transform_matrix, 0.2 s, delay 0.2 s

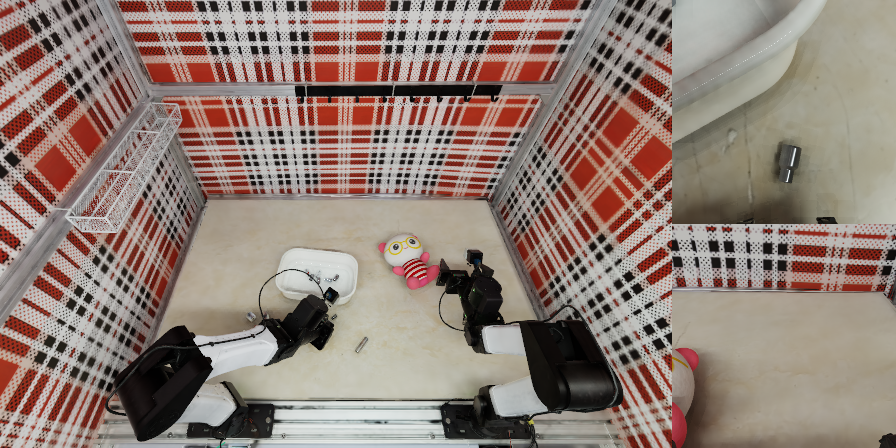R 379 -306 116, 97 -6 -22, -5 -100 4, 87. L 235 83 31, 50 -39 -77, -62 -79 -1, 25. Camera -114 51 886, 64 0 -77, 0 -100 0
right matrix: 0.219 -0.055 0.974 0.379 0.026 -0.998 -0.062 -0.306 0.975 0.039 -0.217 0.116; gripper: 0.087
left matrix: 0.607 -0.615 0.503 0.235 -0.480 -0.788 -0.385 0.083 0.634 -0.007 -0.774 0.031; gripper: 0.025

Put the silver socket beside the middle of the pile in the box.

right matrix: 0.218 -0.054 0.974 0.379 0.026 -0.998 -0.062 -0.305 0.976 0.038 -0.216 0.116
left matrix: 0.590 -0.615 0.523 0.253 -0.468 -0.788 -0.399 0.067 0.658 -0.009 -0.753 0.024; gripper: 0.026
